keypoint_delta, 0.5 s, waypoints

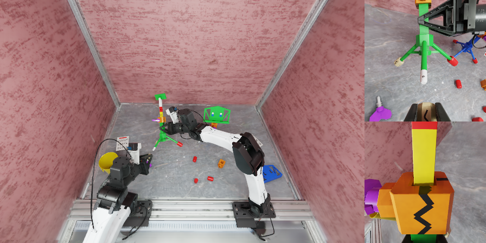R -95 674 499, -88 40 26, 47 62 63, 20. L -148 670 319, 41 42 81, 89 -36 -27, 20. Camera 863, 2 78 63, 100 -3 0

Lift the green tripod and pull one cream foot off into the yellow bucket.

R500498500509510512491487488 L395475529387590480406565452
